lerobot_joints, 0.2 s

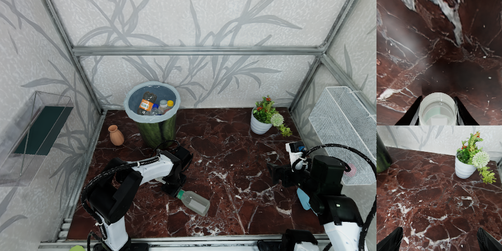R joints -5 36 41 -38 -15 -9, 247 -282 237, 82 18 -54, 21 -98 0, 90. L joints -37 103 60 -46 6 -95, 232 108 22, -5 -8 -100, 85 -53 0, 39. Camera -109 60 886, 64 -1 -77, -1 -100 0
{"right_j1.pos": -4.7, "right_j2.pos": 36.3, "right_j3.pos": 40.9, "right_j4.pos": -38.5, "right_j5.pos": -14.6, "right_j6.pos": -9.4, "right_grip.pos": 99, "left_j1.pos": -36.7, "left_j2.pos": 103.4, "left_j3.pos": 60.2, "left_j4.pos": -45.6, "left_j5.pos": 5.8, "left_j6.pos": -94.6, "left_grip.pos": 43}

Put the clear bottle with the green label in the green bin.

{"right_j1.pos": -4.7, "right_j2.pos": 36.3, "right_j3.pos": 40.9, "right_j4.pos": -38.5, "right_j5.pos": -14.6, "right_j6.pos": -9.4, "right_grip.pos": 100, "left_j1.pos": -36.5, "left_j2.pos": 103.0, "left_j3.pos": 59.9, "left_j4.pos": -45.9, "left_j5.pos": 5.7, "left_j6.pos": -94.3, "left_grip.pos": 0}
